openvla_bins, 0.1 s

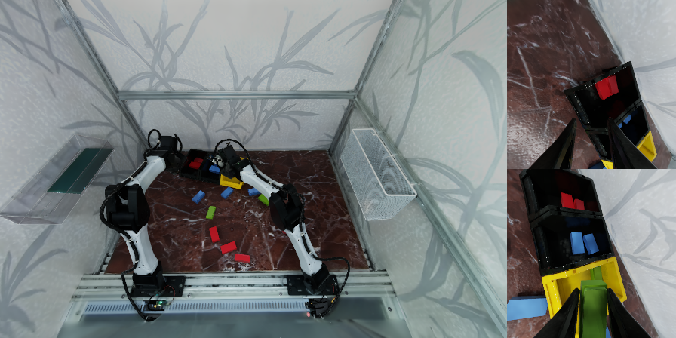R -133 -18 970, -31 -8 95, 45 -89 7, 33. L -373 -20 982, -6 11 99, 57 -81 13, 42. Camera 881, 0 -63 -77

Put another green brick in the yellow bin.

131 126 134 127 131 128 25 121 146 113 120 133 152 119
